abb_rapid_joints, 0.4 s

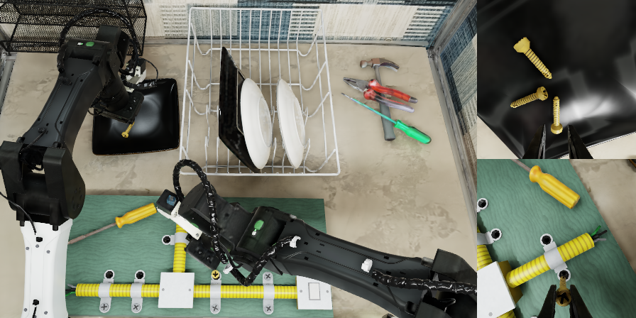R joints 60 95 66 -30 -1 0, 209 51 112, 24 45 -86, 86 -51 -3, 14. L joints -10 144 136 -77 1 12, 499 221 57, 7 -3 -100, -36 -93 0, 21. Camera 14 -6 881, 42 -3 -91, -3 -100 2
T_ROB_R: MoveAbsJ [59.7,94.8,66.0,-29.8,-0.9,0.2], vmax, fine, tool0;
T_ROB_R: g_MoveTo 14.4;
T_ROB_L: MoveAbsJ [-9.5,143.8,135.8,-77.1,1.1,11.6], vmax, fine, tool0;
T_ROB_L: g_MoveTo 21.3;

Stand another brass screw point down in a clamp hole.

T_ROB_R: MoveAbsJ [59.5,97.5,66.6,-30.6,-1.1,0.2], vmax, fine, tool0;
T_ROB_R: g_MoveTo 0.0;
T_ROB_L: MoveAbsJ [-9.3,142.5,126.8,-69.0,1.3,11.4], vmax, fine, tool0;
T_ROB_L: g_MoveTo 22.3;
